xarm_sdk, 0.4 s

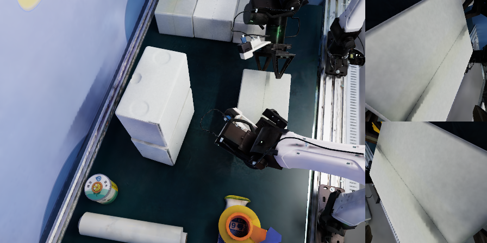R 237 -89 137, -9 74 -67, 45 -57 -69, 96. L 233 100 135, -9 -79 -61, -40 -53 75, 96. Camera 304 477 896, 19 -40 -90, -96 -25 -10
right.set_servo_cartesian([236.6, -88.7, 137.0, -134.0, -16.3, 22.0])
right.set_gripper_position(846)
left.set_servo_cartesian([232.9, 100.4, 134.9, 129.1, -15.7, -19.1])
left.set_gripper_position(845)

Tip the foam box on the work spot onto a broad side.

right.set_servo_cartesian([244.0, -110.4, 132.3, -136.3, -19.3, 19.4])
right.set_gripper_position(847)
left.set_servo_cartesian([247.3, 126.9, 133.4, 132.1, -18.7, -14.9])
left.set_gripper_position(843)
